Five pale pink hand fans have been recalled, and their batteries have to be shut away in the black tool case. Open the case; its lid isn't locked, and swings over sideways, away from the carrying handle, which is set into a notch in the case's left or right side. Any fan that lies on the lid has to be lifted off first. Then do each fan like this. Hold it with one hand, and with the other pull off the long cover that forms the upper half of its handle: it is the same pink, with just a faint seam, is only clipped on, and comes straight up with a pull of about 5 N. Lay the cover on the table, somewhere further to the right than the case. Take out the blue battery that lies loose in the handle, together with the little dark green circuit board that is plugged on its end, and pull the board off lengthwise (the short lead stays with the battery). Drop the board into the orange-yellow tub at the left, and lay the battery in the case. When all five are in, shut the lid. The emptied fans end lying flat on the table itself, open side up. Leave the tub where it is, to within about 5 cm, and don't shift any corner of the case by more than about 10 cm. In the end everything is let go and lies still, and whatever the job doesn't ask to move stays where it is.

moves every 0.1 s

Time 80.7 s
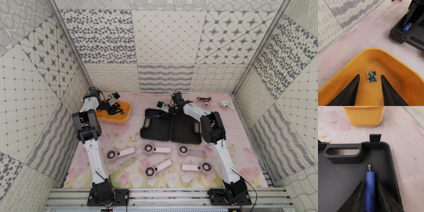C551 R501717402425566511515501599029 L433706412567565537550498413049

R501499502
hold
hold
hold
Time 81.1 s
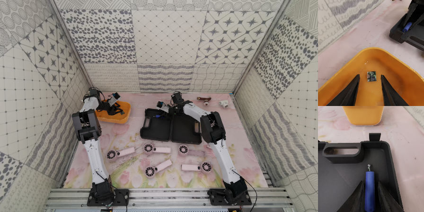C551 R501718402426566511515501599029 L433706412567565537550498414049

R500498500
R500498500
hold
hold
R500486500 L501490499
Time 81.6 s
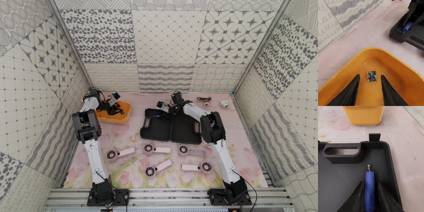C551 R501717402426566511515501599029 L433706412567565537550498413049

R500474500 L501480500
R499457500 L500469491
R500444499 L499458484500500502500
R495446490501498501500 L498451475501500503529
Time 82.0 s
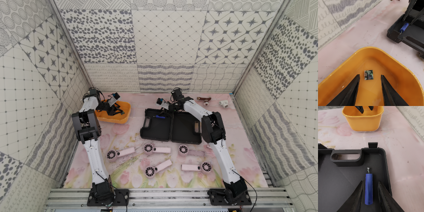C551 R501709404426566510515502599029 L434705409567566534550494413056

R491451481501496501500 L497443469502500503529
R488458473501495501520 L497443465503500503515
R481461467501493501520 L497450463503500503500
R477465463502492501512 L498462458502501503500
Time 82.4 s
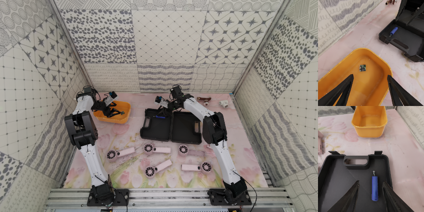C551 R498702398426567507512503599048 L432692399565567535550496414077

R477468463502492501500 L498469456501501503500
R479473464502493501500 L497475455501501503500
R481474466502494501500 L497477456502500504500
R481476466502494502500 L497480455503500504500
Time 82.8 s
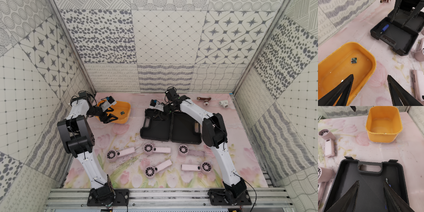C551 R491699387426567500505505600049 L431689384564569533550494414077

R480476467503494502500 L498482456503501504500
R479477468504494503500 L497483457503501504500
R478478468504494503500 L497484457503501504500
R478479469505494503500 L498486455502501504500
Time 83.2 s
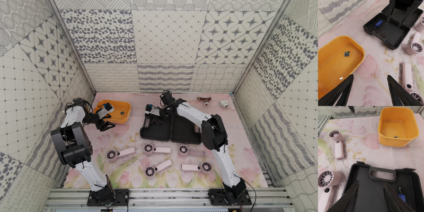C551 R485698377426568495498506600049 L430688371562571533551496414077

R478478469505495503500 L499486454502501504500
R479478469505495503500 L499487454502502503500
R479478469504495503500 L499488453502502503500
R479478470504495504500 L500490453501502503500
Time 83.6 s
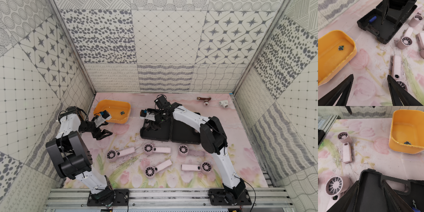C551 R478698368427568491492505600049 L429687357560572533551497414077

R479479470504495504500 L501491452500502503500
R480480469504494504500 L502495452500502503500
R480480469504494504500 L502499452500502503500
R480481469504494504500 L502505453500502503500
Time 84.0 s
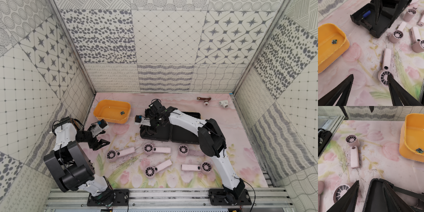C551 R472698358427567486485505599049 L427689343558574533551498414077

R480483468504495503500 L502510455500502503500
R480487469504495503500 L503516459500503503500
R480489469504495504500 L503520462500503503500
R481493472504495504500 L502523466500503503500
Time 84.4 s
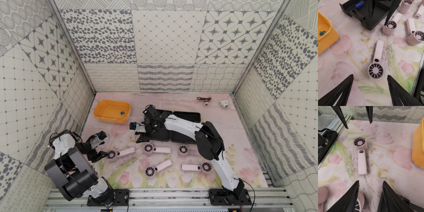C551 R465700348429568481479505598049 L428696330558575532551496414077

R483495475503495504500 L500523471501503504500
R488492483503497504500 L499515482502503504500
R489498485503497504500 L499505491503503504500
R491504485502497503500 L499498498503502504500
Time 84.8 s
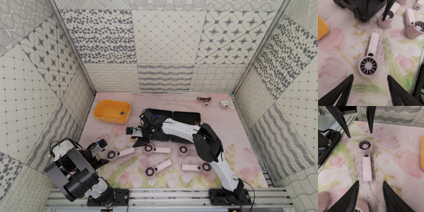C551 R461702343428567479475503597049 L427702324557576531550497413077

R490506484502497502500 L501496499502501503500
R492503487502497502500 L502495498
R493506488502497502500 L502495498
R495510490 L503495498
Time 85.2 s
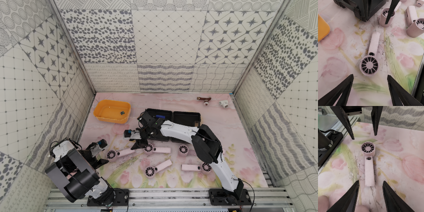C551 R459702340428566479473502596049 L427702325555577532550500413077

R496512490 L503495497
R496512490500498500500 L503497497
R495513489500497500500 L503498497
R496513490 L503499498
